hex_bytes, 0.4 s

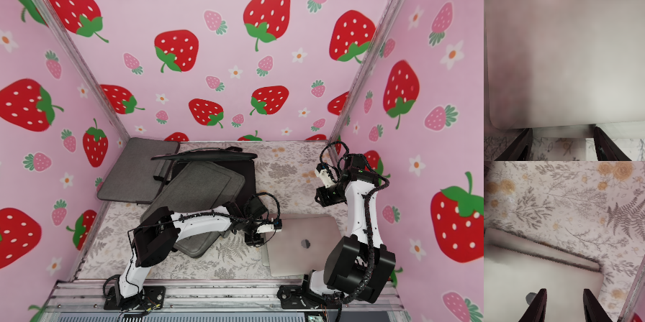R 289 709 390, -17 93 32, 96 8 28, 39. L 63 853 301, 46 89 -1, 0 -1 -100, 61. Camera 879, -2 78 63, 100 2 0

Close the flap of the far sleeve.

8777AE8618A17FE65A8AE81580759B8FD8DD64C595
